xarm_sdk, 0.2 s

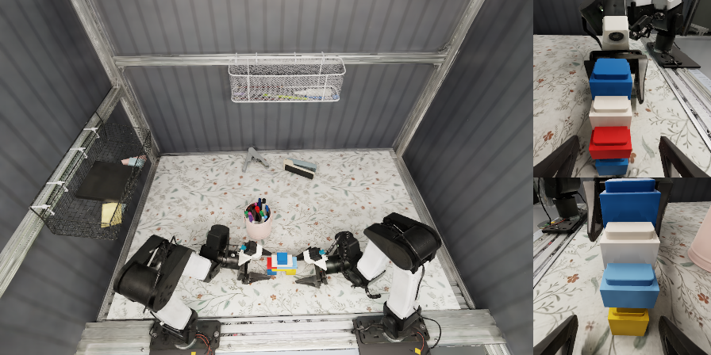R 175 -43 29, -2 96 -28, 100 2 -4, 74. L 180 61 67, -8 -96 -26, -100 8 3, 73. Camera -128 60 889, 63 -1 -77, -3 -100 -1
right.set_servo_cartesian([175.1, -42.5, 28.6, -172.7, -73.7, 83.9])
right.set_gripper_position(679)
left.set_servo_cartesian([179.9, 61.1, 67.1, 172.9, -75.0, -87.5])
left.set_gripper_position(671)

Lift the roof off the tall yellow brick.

right.set_servo_cartesian([182.0, -33.7, 30.0, -176.9, -74.3, 86.1])
right.set_gripper_position(673)
left.set_servo_cartesian([188.2, 49.1, 62.2, 175.0, -74.0, -87.5])
left.set_gripper_position(665)
